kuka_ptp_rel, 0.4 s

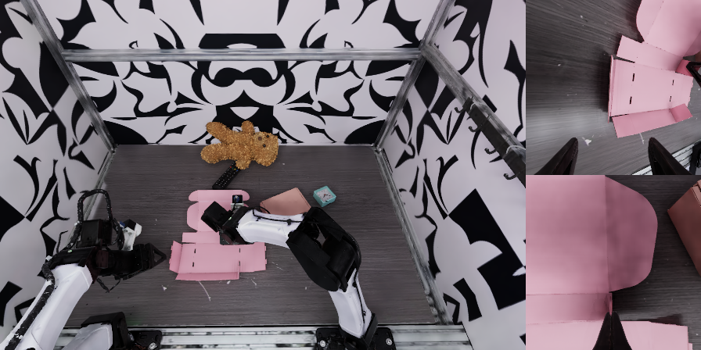R joints 54 117 79 -35 22 50, 312 9 43, 46 -1 -89, 0 -100 1, 1. L joints 7 54 30 -45 30 -10, 199 245 94, 35 -46 -82, 11 -84 52, 66. Camera -120 -52 878, 63 -2 -78, -1 -100 1

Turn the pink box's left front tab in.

R: GRIP(0.0)
L: PTP_REL {A1 -11.26, A2 4.20, A3 -0.62, A4 7.37, A5 -5.38, A6 -16.86}
L: GRIP(65.7)
